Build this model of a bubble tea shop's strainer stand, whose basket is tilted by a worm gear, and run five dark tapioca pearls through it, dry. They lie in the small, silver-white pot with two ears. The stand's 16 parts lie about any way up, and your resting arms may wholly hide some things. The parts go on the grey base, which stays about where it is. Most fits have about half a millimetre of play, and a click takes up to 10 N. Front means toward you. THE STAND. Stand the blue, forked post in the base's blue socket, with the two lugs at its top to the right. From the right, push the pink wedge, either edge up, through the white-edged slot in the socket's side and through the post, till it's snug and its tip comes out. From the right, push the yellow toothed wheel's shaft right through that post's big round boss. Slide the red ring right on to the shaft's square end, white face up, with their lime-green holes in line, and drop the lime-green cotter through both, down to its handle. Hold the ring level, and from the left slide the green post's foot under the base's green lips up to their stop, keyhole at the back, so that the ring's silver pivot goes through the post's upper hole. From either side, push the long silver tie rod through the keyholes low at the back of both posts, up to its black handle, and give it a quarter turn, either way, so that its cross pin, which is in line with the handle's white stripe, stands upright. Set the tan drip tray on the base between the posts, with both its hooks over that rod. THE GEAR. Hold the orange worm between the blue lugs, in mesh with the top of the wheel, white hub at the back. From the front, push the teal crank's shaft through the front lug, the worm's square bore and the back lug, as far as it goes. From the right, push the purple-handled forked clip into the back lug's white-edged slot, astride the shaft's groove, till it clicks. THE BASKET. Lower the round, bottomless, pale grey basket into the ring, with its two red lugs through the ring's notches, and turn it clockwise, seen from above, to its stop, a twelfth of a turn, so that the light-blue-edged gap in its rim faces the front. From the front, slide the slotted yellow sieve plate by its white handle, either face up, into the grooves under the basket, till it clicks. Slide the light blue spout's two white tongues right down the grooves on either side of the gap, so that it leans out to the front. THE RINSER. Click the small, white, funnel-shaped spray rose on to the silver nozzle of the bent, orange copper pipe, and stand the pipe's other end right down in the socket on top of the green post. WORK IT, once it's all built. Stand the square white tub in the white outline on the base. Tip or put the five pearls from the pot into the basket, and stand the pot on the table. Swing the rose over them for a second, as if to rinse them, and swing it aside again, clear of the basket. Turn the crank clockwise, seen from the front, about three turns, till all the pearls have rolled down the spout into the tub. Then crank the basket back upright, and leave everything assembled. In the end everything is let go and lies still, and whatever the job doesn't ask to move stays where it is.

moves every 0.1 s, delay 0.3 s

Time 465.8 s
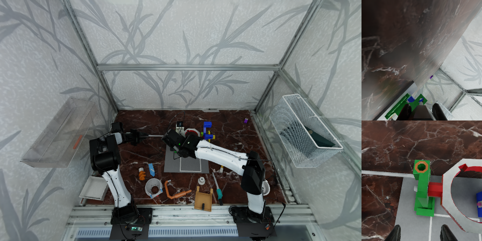C550 R499678360491571570600506507043 L444709390572549549501429571022

R500524492513508499500
R502513498511507500500
R505510499509506499500
R507509498507505498500
